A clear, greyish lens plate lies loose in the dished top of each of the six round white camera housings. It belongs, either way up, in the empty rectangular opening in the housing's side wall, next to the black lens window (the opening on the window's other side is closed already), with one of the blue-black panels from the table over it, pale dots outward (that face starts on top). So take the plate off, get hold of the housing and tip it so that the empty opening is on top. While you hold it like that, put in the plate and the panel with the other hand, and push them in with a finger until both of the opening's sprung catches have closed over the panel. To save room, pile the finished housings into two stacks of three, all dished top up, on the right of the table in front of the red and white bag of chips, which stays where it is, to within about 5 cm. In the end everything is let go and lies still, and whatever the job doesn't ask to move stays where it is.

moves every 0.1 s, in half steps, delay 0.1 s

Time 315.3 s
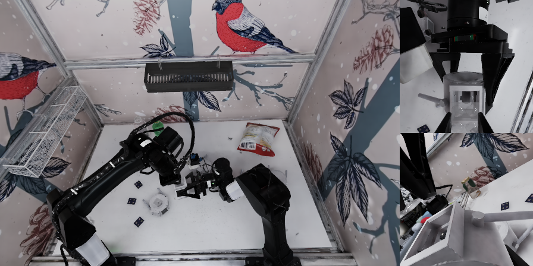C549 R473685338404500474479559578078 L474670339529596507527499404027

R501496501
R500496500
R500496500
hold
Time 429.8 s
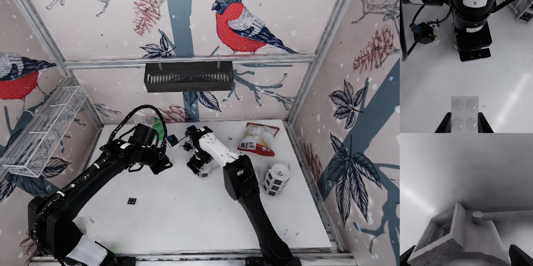C549 R496716380499600500568501573094 L464672359546583531558499419027

R506516497
R506516497
R506514497
R507514496
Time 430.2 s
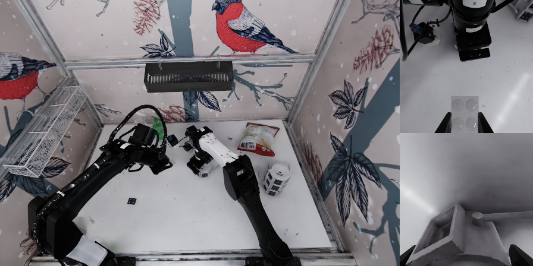C549 R496716380499600500569501573094 L463673359546583531558498419027

R506514494
R507512496
R504508499
R503504500
R503504500
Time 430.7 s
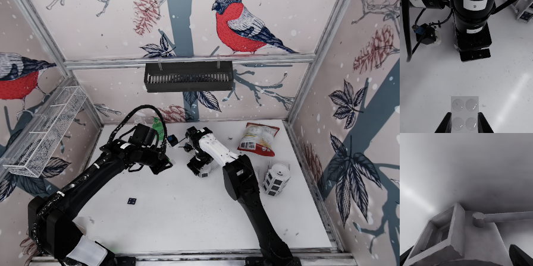C549 R497717379500600499569501572094 L463673359546583531558498419027

R501504499
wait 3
R500500500500500500471
R500500500500500500471
R500500500500500500484
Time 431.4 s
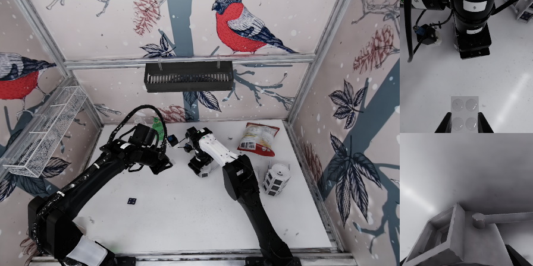C549 R497718379500600499569501572082 L463673359546583531558498419027

R500500500500500500489
R500500500500500500489
R500500500500500500489
R499480504503500503490
R496460507509500506490
R494446500507498518490
R491434492507494532490
R481424482506490545490
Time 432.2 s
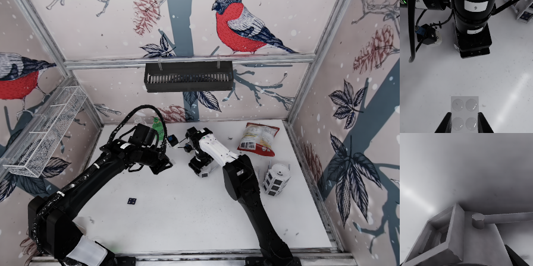C549 R497718379500600499569500572078 L463673359546583531558498419027

R470414479506488557490
R456412485510486564490
R448412482512484568490
R442416479512484568490
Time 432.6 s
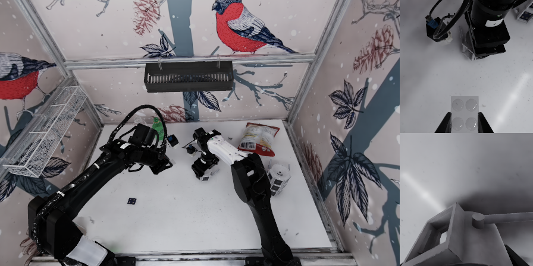C549 R497714372481598495566517573078 L463673359546583531558498419027

R442418476512484568490
R442420476513484569490
R442418476513484572490
R442416476513482572490
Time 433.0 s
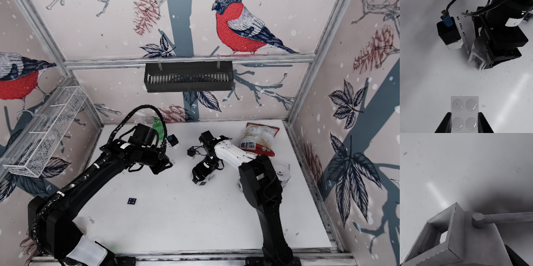C549 R493711365458590491557534575078 L463672359546583531558498419027

R439418474512482573490
R439420468512480573490
R439422462510480575490
R440424458509480573490
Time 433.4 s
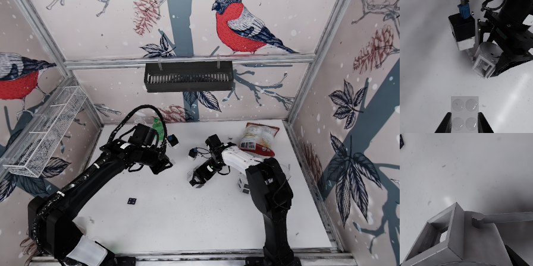C549 R489707360436577491544546577078 L463672359546583531558498419027

R440424455506480573490
R443426452506480573490
R447426451505480572490
R449424449505480572490
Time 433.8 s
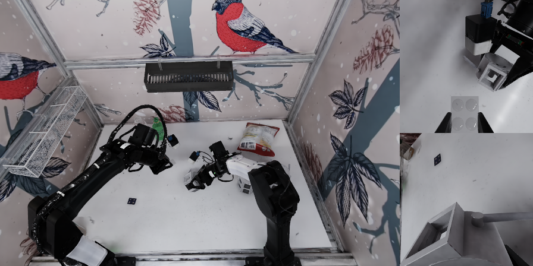C549 R484704354418556488526555579078 L463672359546583531558498419027

R450422448503480571490
R452420447505478569490 L514498472500512500500
R453416445506478568490 L526496445499524501500
R462420462510480555490 L524496447499522501500
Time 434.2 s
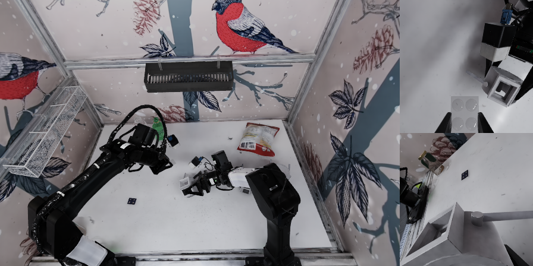C549 R480701347408535484510561578078 L464672359546583531558498419027

R469422475513482552490 L528492432500528500500
R476426482513484547490 L524488431500528497500
R481434476514484542490 L525486426500530497500
R483438472513484538490 L524488431500528497500
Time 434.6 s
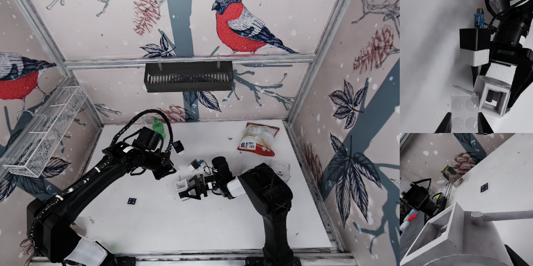C549 R475698342403515480495565576078 L468672353547584526548499413027

R487438479517488531490 L517500440499526499500
R493442484519490524490 L511512449497522497500
R497448489520492517490 L507516456497520497500
R497458492518492513490 L507514462497518497500
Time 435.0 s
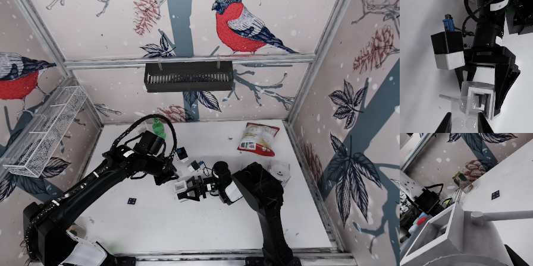C549 R474695340403503477485565575078 L472672345550584519537499407027

R499466493516494510490 L511506466500516497500
R499466493516494510490 L511502469501516496500
R497468494514496508490 L510504467501516496500
R499474496511496508490 L507504470500514494500
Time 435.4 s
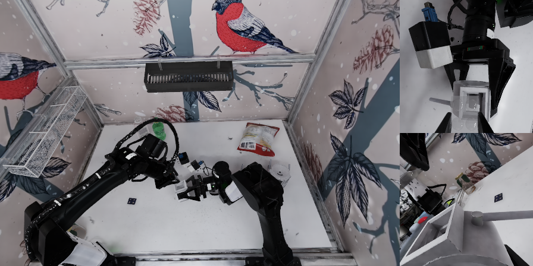C549 R474693339403502476482562576078 L473674342550585515532498405027

R499478499509498506490 L507498476501510493500
R499482501507500504490 L507494482501508493500
R499488504 L507492484503508494500
R499492504 L507492484503506494500
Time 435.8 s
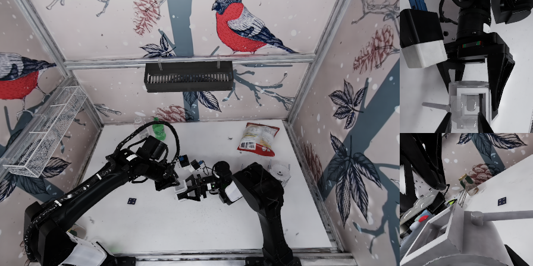C549 R474691338403500474479559578078 L473675341551585514529498404027

L506492486503506494500
L506492486503506494500
L503494489503504494500
L503496491
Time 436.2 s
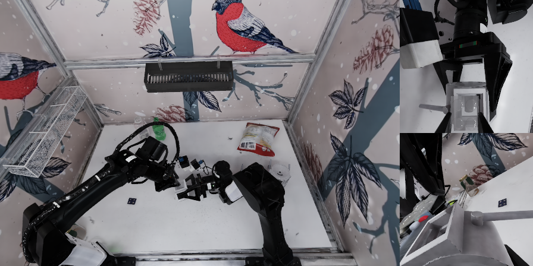C549 R474690338403500474479558579078 L473675340552584514528498404027

L501500496
hold
hold
hold
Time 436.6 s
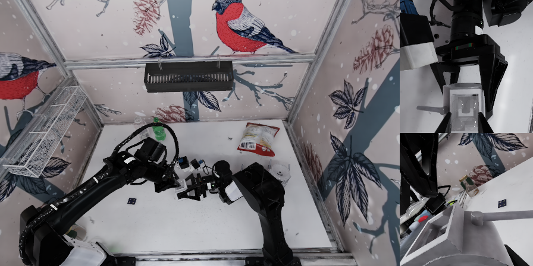C549 R473690339403500474479558579078 L474674339554583514527499404027

hold
L497508500500498494500
L497512500501496490500
L496514499503494486500
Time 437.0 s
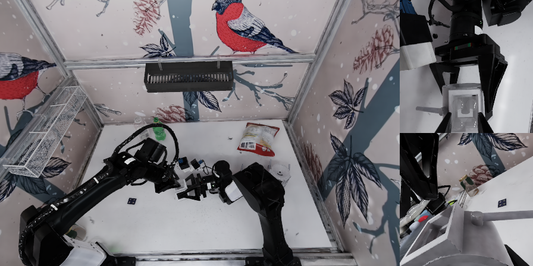C549 R473690339403500474479558579078 L474675338554583513526498404027

L499506504504494484500
L500502511504494487500
L502502513503494491500
L503500511501494496500
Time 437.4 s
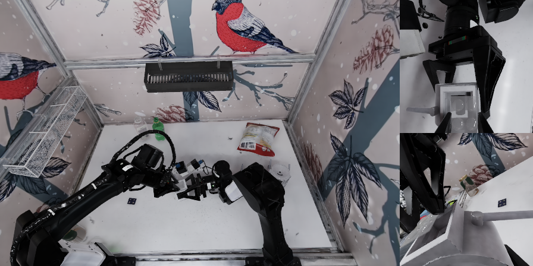C549 R473690339403500474479558579078 L473678337558580514526498404027

L500498508500494497500
L500496508
L499498507
L497498506
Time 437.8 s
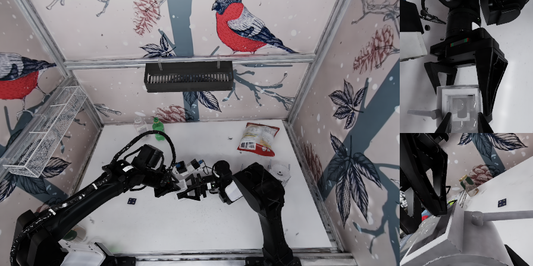C549 R473690339403500474479558579078 L474679338559579515527499404027

L497498506
L497498503
L497498503
L497498503
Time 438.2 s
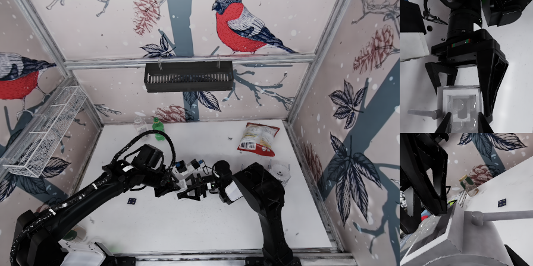C549 R473690339403500474479558579078 L474679338559579515528498404027

hold
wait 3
L497500503
L496500504
L497500503
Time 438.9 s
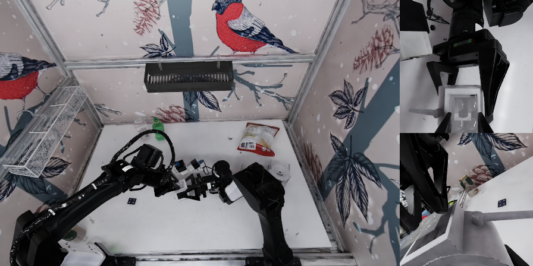C549 R473690339403500474479558579078 L473678338559579516529498404027

hold
hold
hold
L500500500500502500514
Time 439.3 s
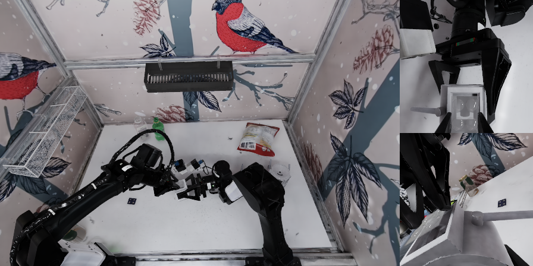C549 R473690339403500474479558579078 L473678339559579516530498405027

L500500500
hold
L501500499500502500491
L501500499500502500491
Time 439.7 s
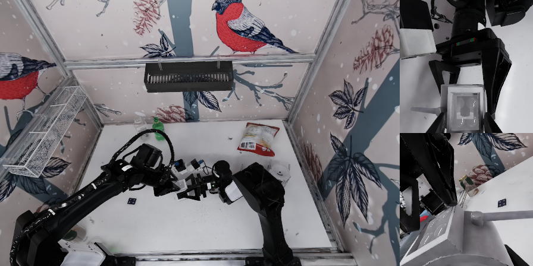C549 R473690339403500474479558579078 L473678339559579516530498405038

L501500499500502500495
hold
hold
hold
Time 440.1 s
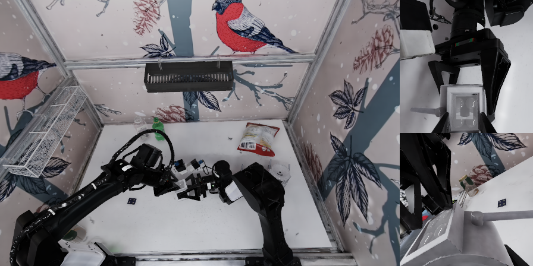C549 R473690339403500474479558579078 L473678339559579516529498404032

L500498500
L500494500
L500486500
L500478500
L477470500499504507512
L453470502499510516513
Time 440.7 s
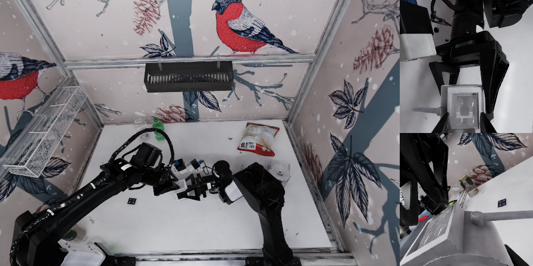C549 R473690339403500474479558579078 L473676339559579516529498404034

L429496501497514523507
L418528495495518525500
L412556487492520528500
L415566484489522528500
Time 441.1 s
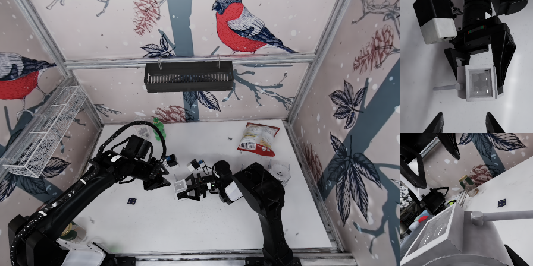C549 R473690339403500474479558579078 L463673342554583516525503403044

L419572482489522528500
L419578482490522530500
L442562482492518523500
L440562486493518524500
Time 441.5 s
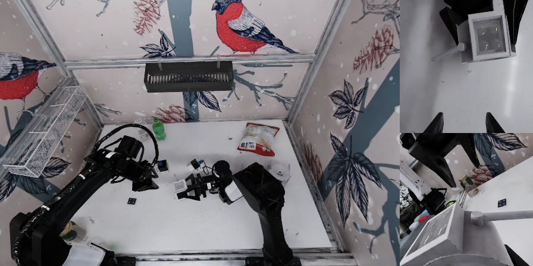C549 R473690339403500474479558579078 L452679342547588511518503402044

L435564489493518527500
L421576489490518530500
L436562488490514524500
L438562486492514526500
